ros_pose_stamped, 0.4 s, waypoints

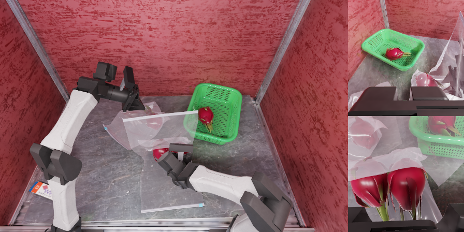R 263 -89 58, 74 -2 -68, -6 -100 -4, 44. L 426 62 276, 19 -84 -51, -97 -23 1, 0. Camera -119 -61 886, 64 -1 -77, 0 -100 1
right_pose: {position: {x: 0.2633, y: -0.0892, z: 0.0577}, orientation: {x: -0.915, y: 0.034, z: -0.401, w: 0.006}}
right_gripper: {position: 0.0436}
left_pose: {position: {x: 0.4261, y: 0.0623, z: 0.2762}, orientation: {x: 0.683, y: -0.539, z: 0.384, w: 0.310}}
left_gripper: {position: 0.0000}

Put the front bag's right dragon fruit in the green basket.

right_pose: {position: {x: 0.2743, y: -0.0955, z: 0.0192}, orientation: {x: -0.920, y: 0.004, z: -0.391, w: -0.010}}
right_gripper: {position: 0.0429}
left_pose: {position: {x: 0.4262, y: 0.0625, z: 0.2763}, orientation: {x: 0.682, y: -0.539, z: 0.384, w: 0.310}}
